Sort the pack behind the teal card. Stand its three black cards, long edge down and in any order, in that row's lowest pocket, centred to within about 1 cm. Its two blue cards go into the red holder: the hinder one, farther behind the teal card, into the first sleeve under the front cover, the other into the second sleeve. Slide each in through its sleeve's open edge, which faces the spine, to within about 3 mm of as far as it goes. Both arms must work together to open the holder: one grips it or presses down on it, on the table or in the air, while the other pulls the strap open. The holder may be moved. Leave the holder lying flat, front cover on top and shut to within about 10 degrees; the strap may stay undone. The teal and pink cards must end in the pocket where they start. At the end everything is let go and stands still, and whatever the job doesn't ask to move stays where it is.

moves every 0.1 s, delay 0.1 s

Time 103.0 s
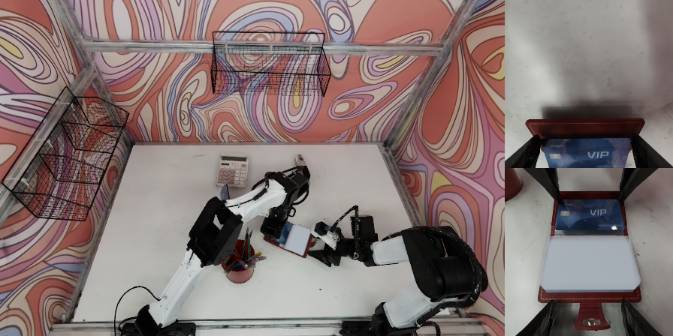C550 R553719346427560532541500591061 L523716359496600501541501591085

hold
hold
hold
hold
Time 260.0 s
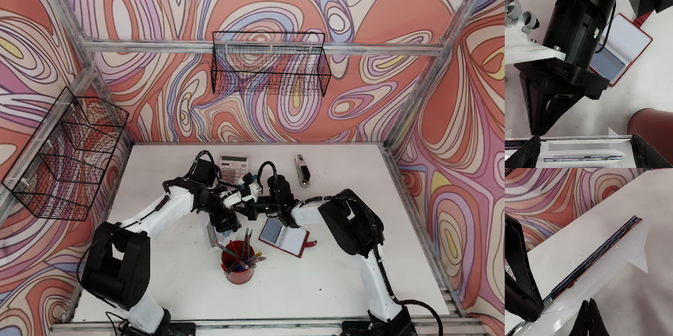C550 R484702373404526508521550584000 L491692358555582516531498405085

L502489506
L502489506
L502490505
L502494503
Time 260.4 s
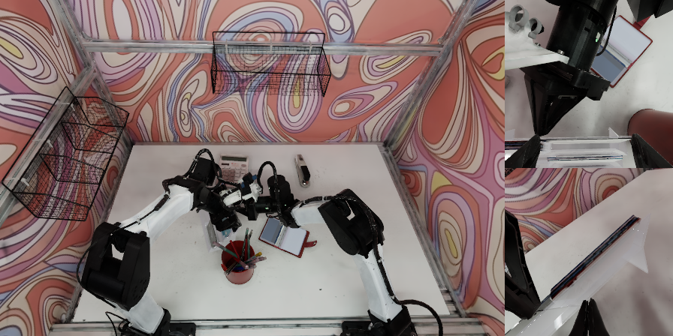C550 R484702373404526508521550584000 L491690359555582516531498405085

L501497501
hold
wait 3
L501493501500500498500
L502488502500500497500
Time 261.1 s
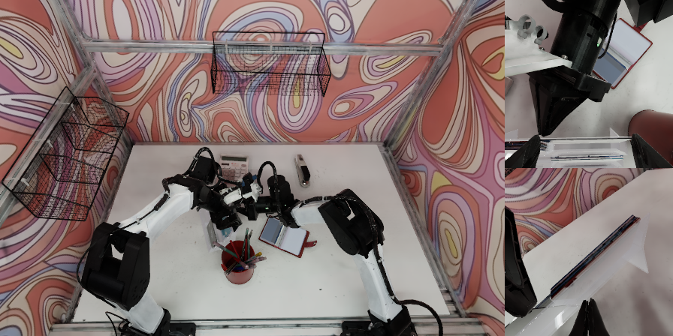C550 R484702373404526508520550584000 L491689359555582517531499405085

L501483501500500495500
L499481499499500495500
L493482495499500495500
L487481493500499495500
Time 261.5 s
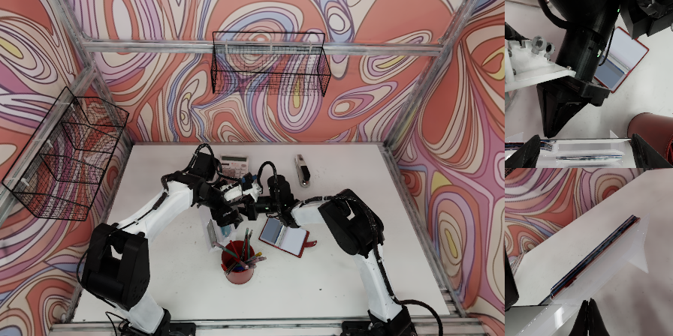C550 R484702373404526508520550584000 L492685360557580517530499405085

L479486491500499495500
L474491489501500495500
L473504486500502496500
L473516482498503497500
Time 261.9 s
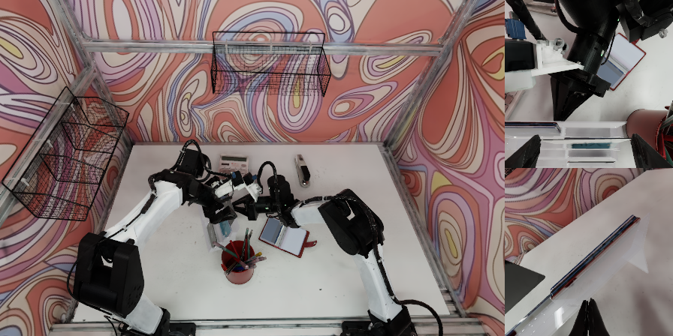C550 R484702373404526508520550584000 L486680360560577520533499406085

L477522483498503497500
L480521485499503497500
L487513489501503497500
L491510493503503497500
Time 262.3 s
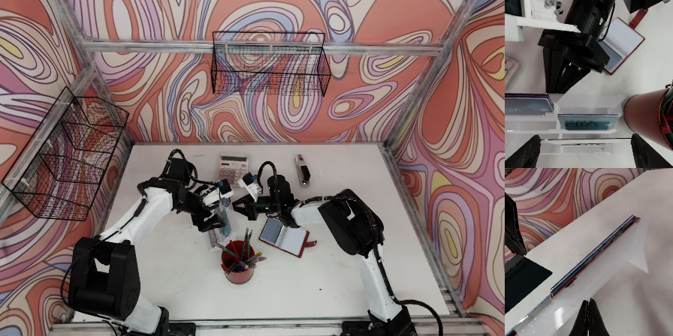C550 R484702373404526508520550584000 L479687356561578517533495406085

L493509495504503497500
L492511494503502497500
L493508495502501497500
L494507496502501498500
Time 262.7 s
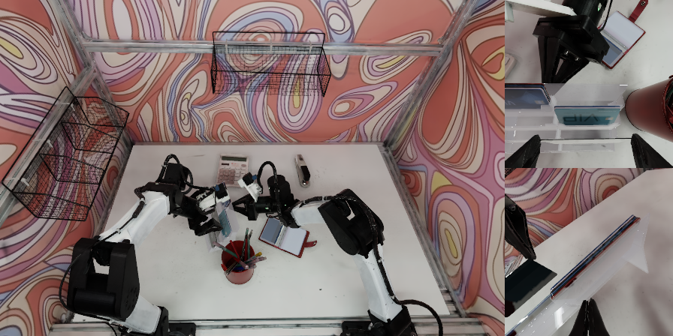C550 R484702373404526508520550584000 L477690355562577518532496405085

L495506496502501498500
L494508495502501498500
L494509495501501497500
L493509495501501497500
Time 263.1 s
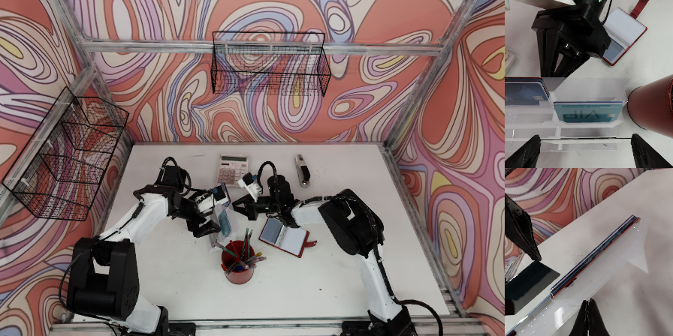C550 R484702373404526508520550584000 L475692355562576518532497405085

L495506495501501497500
L497505495
L498504495
L499504495
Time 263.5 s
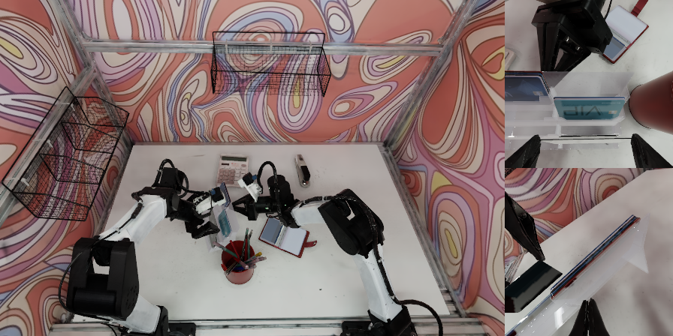C550 R484702373404526508520550584000 L474692355563576519532497405085

L498504495
L498504495
L498502496
L500500498
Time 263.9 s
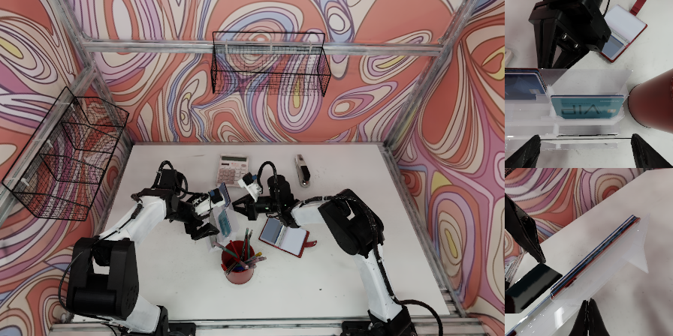C550 R484702373404526508520550584000 L474694354563575518532496405085

hold
hold
hold
hold
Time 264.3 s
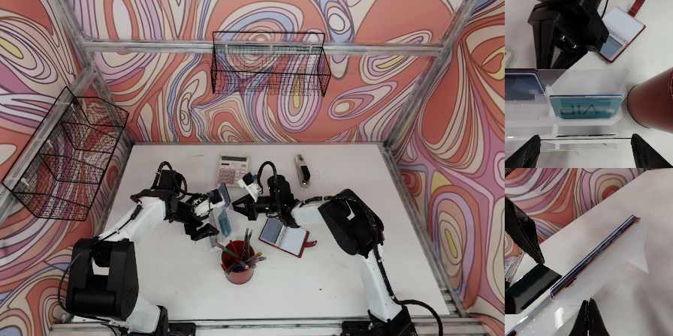C550 R484702373404526508520550584000 L474693354564574518531497405085

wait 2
L498503500
L497506499
L497507499
L497509500
L497509501501500499500
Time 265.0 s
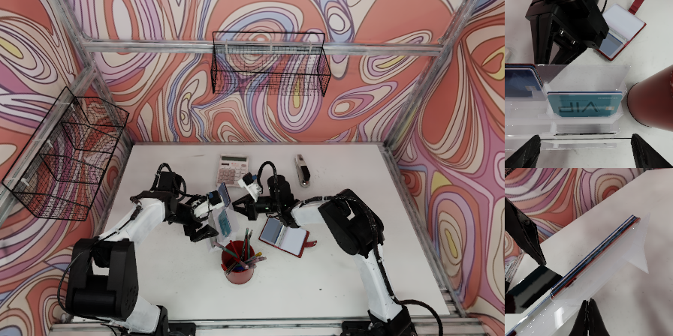C550 R484702373404526508520550584000 L473695353564575518531496405085

L497509501
L497510501
L498510501
L498510501
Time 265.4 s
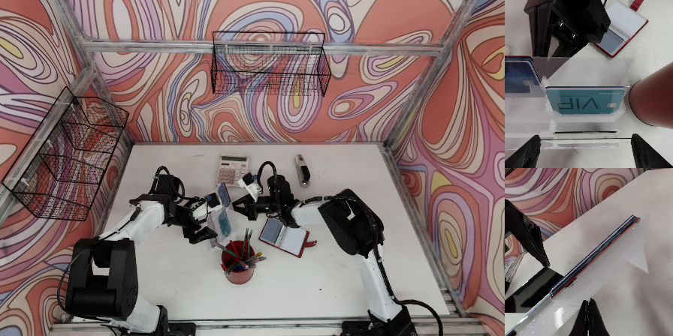C550 R484702373404526508520550584000 L472697353565574519531497405085

L498511501
L498512501
L498513500
L498515499
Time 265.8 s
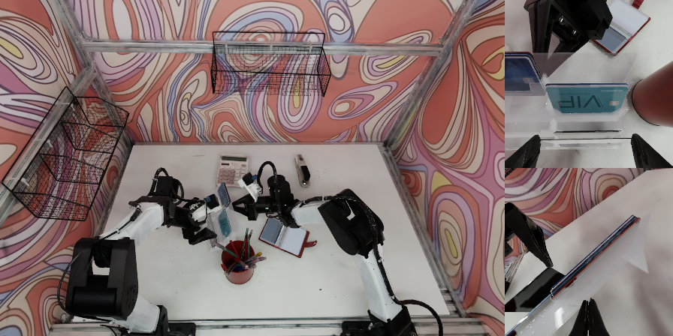C550 R484702373404526508520550584000 L472698353565573520531499405085

L497515499
L497514500
L497514500
L498514500
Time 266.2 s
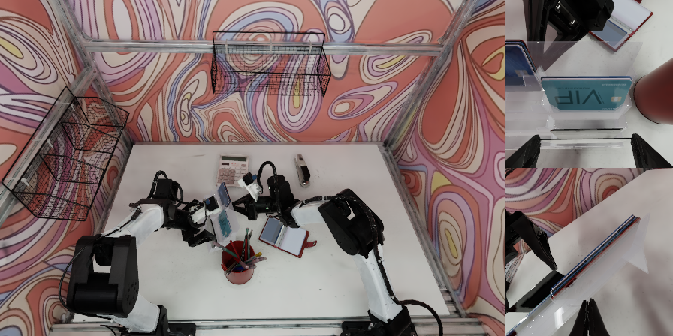C550 R484702373404526508520550584000 L471701353565573520531499405085

L498514499
L498514499
L497514499
L497514499
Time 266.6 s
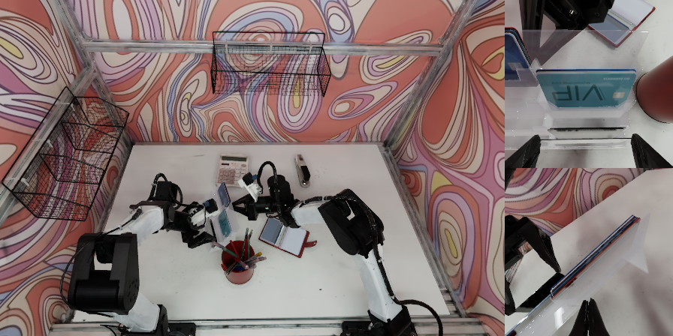C550 R484702373404526508520550584000 L470703353565573520531499405085

L498511500
L499509500
L500507500
L500507499
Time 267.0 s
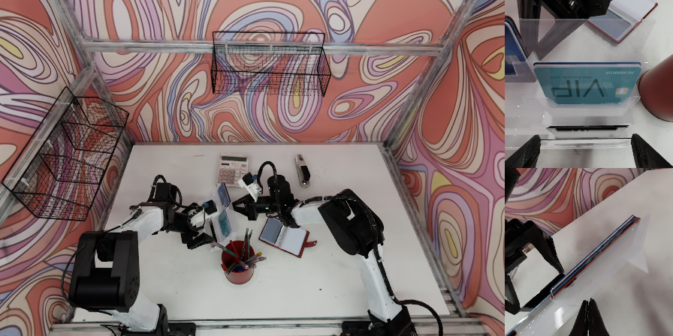C550 R484702373404526508520550584000 L470705353565573521531499405085

L500507499
L500507498497500501500
L500506499
L500503499
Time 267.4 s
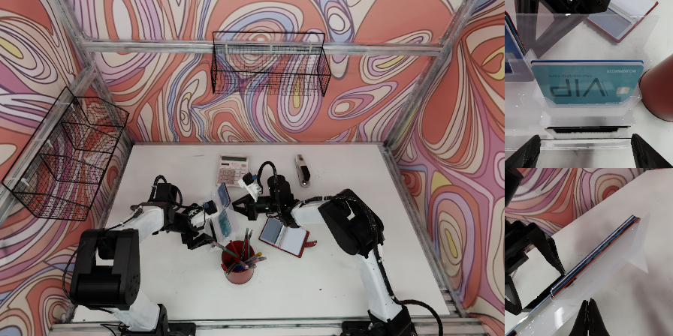C550 R484702373404526508520550584000 L470706353565574520531498405085

hold
hold
hold
R506500501 L500500500499500501514
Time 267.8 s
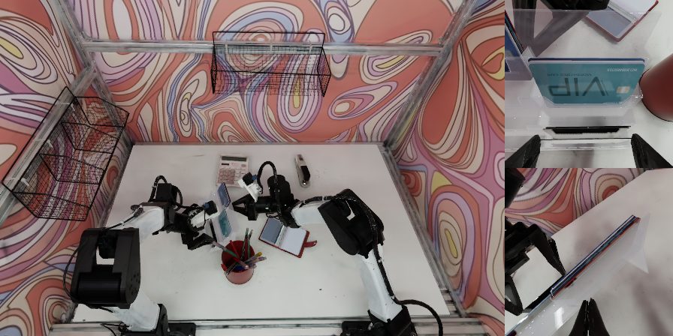C550 R484702373404526508520550584000 L470706352565574519531497405085

R511501501500499500500 L500500500499500501510
R515502490500495502500 L499500500499500501506
R516503477500490503500
R518503468501487505500 L496489500
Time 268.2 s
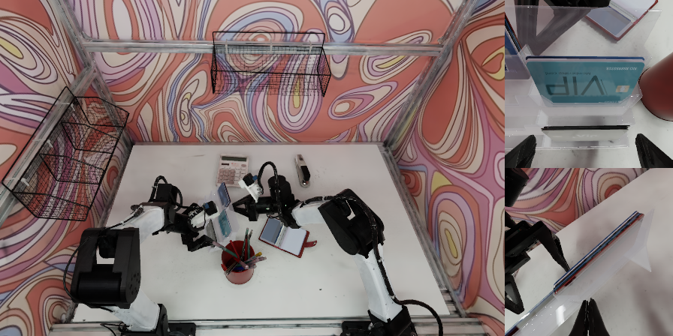C550 R485703371403525505518551584000 L470706352565574519531496405093

R516498464502485506500 L495479500501500500500
R514494463504484508500 L502468502503502496500
R513492465504485508500 L508462503505502493500
R511492474504488507500 L510467503505502492500
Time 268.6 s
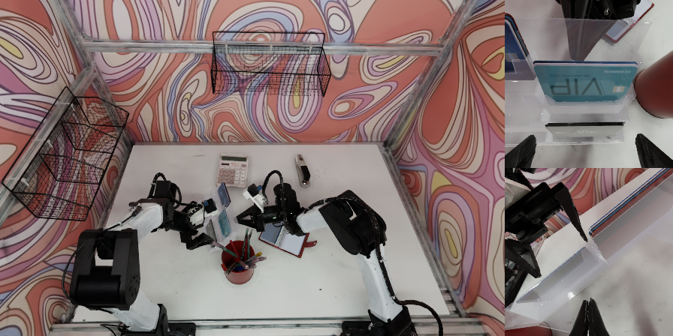C550 R489705360403521492505554584000 L469703352565574518531496405093

R507493482504492505500 L513469502505502491500
R503493488504494504500 L515472501504502491500
R502494490503496503500 L515472502505502491500
R502496491502497503500 L515472503505502491500
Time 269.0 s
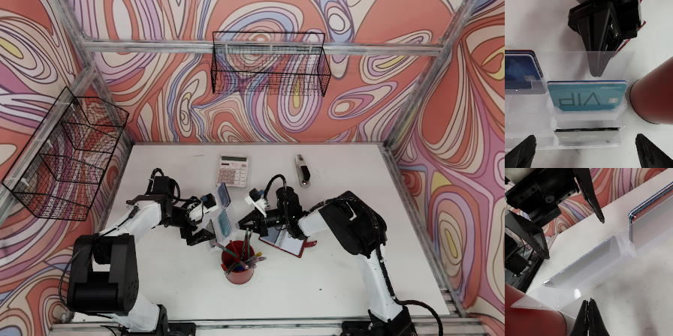C550 R490704355403517485496552585000 L471697353568571519530497405093

R503498492501498502500 L514474503505502491500
R503499493 L511478503504501493500
R500500493 L509482502504501494500
R497501492 L507483502504501495500
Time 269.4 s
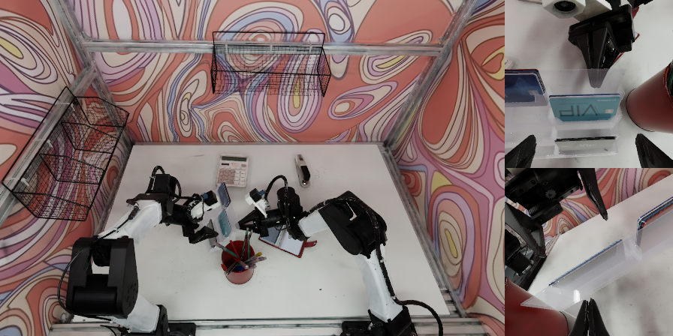C550 R490703355402515484493550586000 L474694353572567519529496404093

R496501492 L506484502504501496500
R495502493 L506485502504501496500
R496502495 L505485503504501496500
R495503496 L504487502504501497500
